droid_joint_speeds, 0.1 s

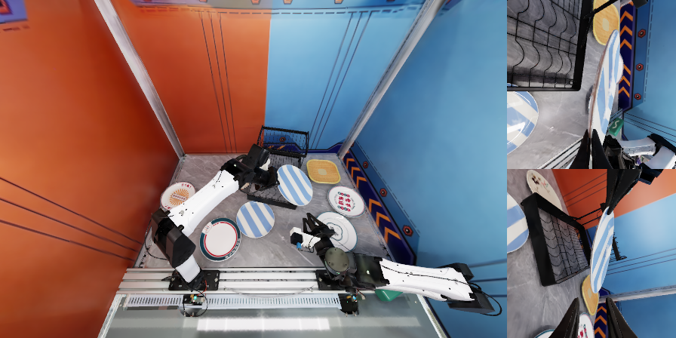R joints 80 30 20 -10 64 -50, 179 -152 219, 96 24 -14, 22 -34 92, 28. L joints -40 100 100 -48 23 -51, 316 -41 263, 23 -68 -70, -4 -73 69, 4. Camera -56 58 795, 65 0 -76, 0 -100 0

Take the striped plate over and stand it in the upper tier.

[0.01, -0.01, 0.01, -0.01, 0.00, 0.01, 0.70, 0.00, 0.00, 0.00, 0.00, 0.00, 0.00, 1.00]
